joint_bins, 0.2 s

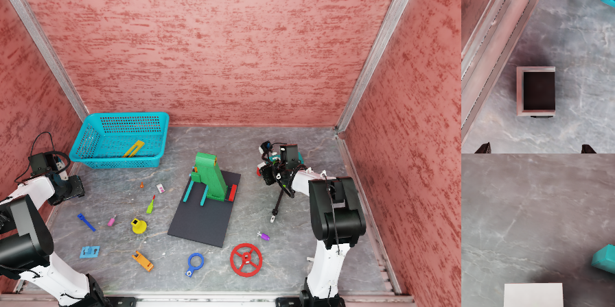R joints 6 110 62 1 -18 -17, 469 -205 55, 61 36 -70, 51 -86 0, 29. L joints 28 97 61 -23 1 0, 360 490 71, 44 22 -87, 45 -89 0, 56. Camera -123 -66 882, 63 -1 -78, 0 -100 1

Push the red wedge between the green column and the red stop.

129 116 138 99 123 121 0 128 128 128 128 128 128 147
